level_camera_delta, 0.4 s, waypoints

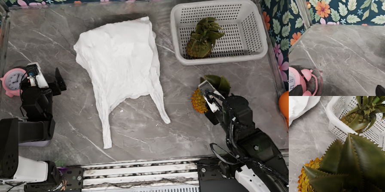R 220 734 247, -14 58 80, 77 -44 46, 26. L -376 795 351, -24 29 93, 97 5 23, 95. Camera 894, -1 95 31, 100 1 0

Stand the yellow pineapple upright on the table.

R500500500500500500534 L500500500
